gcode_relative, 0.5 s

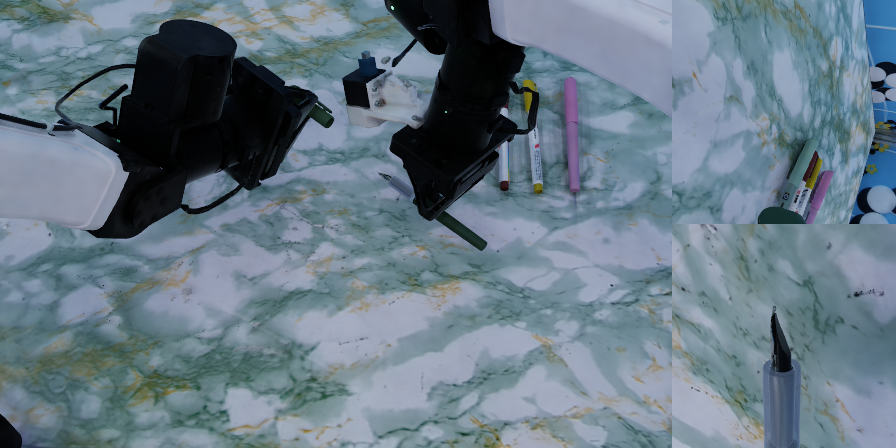R 287 -44 67, -23 12 -97, 77 -59 -25, 10. L 367 86 93, 71 -50 -50, 39 -31 87, 16. Camera -109 9 707, 49 5 -87, 10 -100 0

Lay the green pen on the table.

T1 G91 G1 X-0.2 Y0.0 Z2.5 A0.4 B0.5 C0.0 S0.0
T2 G91 G1 X-12.2 Y-20.2 Z0.5 A-0.5 B0.2 C-1.2 S0.0
